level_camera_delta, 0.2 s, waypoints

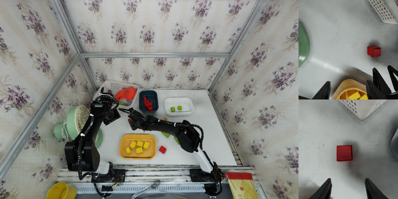R -102 821 463, -37 78 51, 82 2 57, 50. L -234 724 429, 0 97 26, 84 -15 53, 52. Camera 889, 1 77 64, 100 -1 0

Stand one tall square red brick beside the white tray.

R485496507507497504499 L500500500500500500499
